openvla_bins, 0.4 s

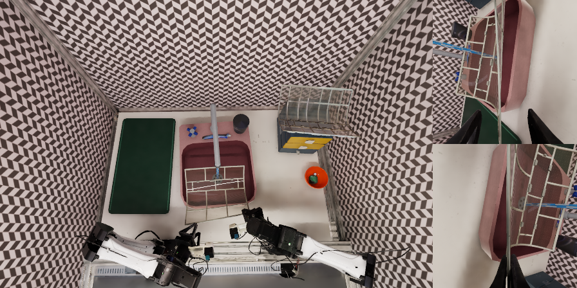R 118 283 931, -43 -19 88, -24 -92 -32, 2. L -82 352 914, 41 -51 76, 20 86 47, 51. Camera 1150, 0 -35 -94

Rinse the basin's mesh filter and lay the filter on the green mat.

128 128 128 128 128 128 0 128 127 128 128 128 127 141
